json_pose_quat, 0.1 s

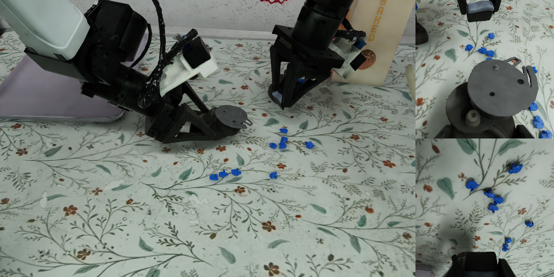R 337 -95 99, -9 27 -96, -94 -35 -1, 29. L 316 32 54, 7 -85 -52, -99 -10 3, 54. Camera -141 37 413, 76 -2 -65, -1 -100 3
{"right": {"position": [0.337, -0.095, 0.099], "rotation": [0.086, -0.815, 0.562, 0.112], "gripper": 0.029}, "left": {"position": [0.316, 0.032, 0.054], "rotation": [0.338, 0.653, -0.579, 0.352], "gripper": 0.054}}

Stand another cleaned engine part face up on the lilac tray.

{"right": {"gripper": 0.000}, "left": {"position": [0.318, 0.022, 0.079], "rotation": [0.367, 0.610, -0.587, 0.385], "gripper": 0.013}}
